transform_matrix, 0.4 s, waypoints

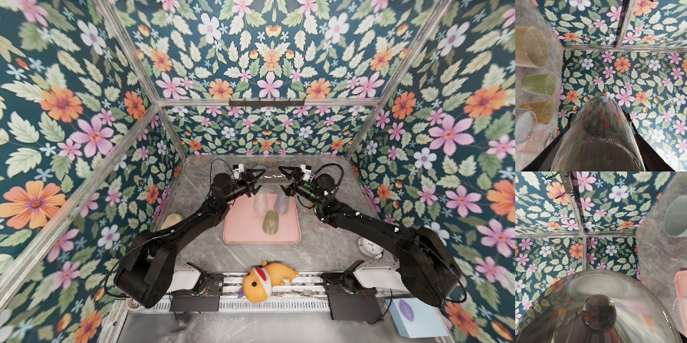R 359 -36 279, 65 76 -4, -4 -2 -100, 79. L 352 42 279, 54 -84 -3, 4 -2 100, 63. Camera -46 64 803, 63 0 -78, -1 -100 0
right matrix: 0.757 -0.037 0.652 0.359 -0.653 -0.019 0.757 -0.036 -0.016 -0.999 -0.038 0.279; gripper: 0.079
left matrix: 0.842 0.035 0.538 0.352 0.539 -0.017 -0.842 0.042 -0.021 0.999 -0.033 0.279; gripper: 0.063

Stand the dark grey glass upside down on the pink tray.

right matrix: 0.754 -0.027 0.656 0.360 -0.657 -0.010 0.754 -0.038 -0.014 -1.000 -0.025 0.284; gripper: 0.093
left matrix: 0.846 0.017 0.533 0.354 0.534 -0.009 -0.846 0.036 -0.009 1.000 -0.016 0.285; gripper: 0.054
